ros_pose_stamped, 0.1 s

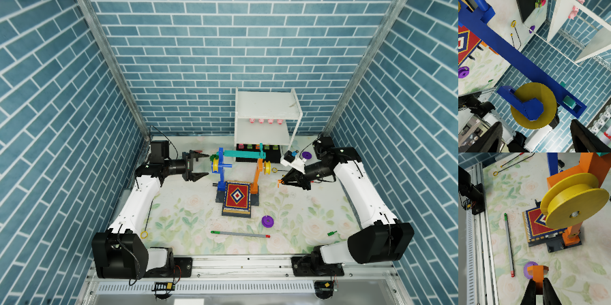R 253 -164 253, 6 74 -66, 93 -28 -23, 9. L 315 144 279, 30 -90 -32, 64 -5 76, 70. Camera -122 58 892, 63 -1 -78, -1 -100 0
right_pose: {position: {x: 0.2529, y: -0.1636, z: 0.2530}, orientation: {x: -0.757, y: -0.509, z: -0.255, w: 0.321}}
right_gripper: {position: 0.0091}
left_pose: {position: {x: 0.3148, y: 0.1438, z: 0.2786}, orientation: {x: 0.720, y: 0.374, z: -0.090, w: 0.577}}
left_gripper: {position: 0.0704}

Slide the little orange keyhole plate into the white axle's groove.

right_pose: {position: {x: 0.2902, y: -0.1483, z: 0.2812}, orientation: {x: -0.664, y: -0.566, z: -0.351, w: 0.339}}
right_gripper: {position: 0.0000}
left_pose: {position: {x: 0.3148, y: 0.1438, z: 0.2788}, orientation: {x: 0.720, y: 0.374, z: -0.090, w: 0.577}}
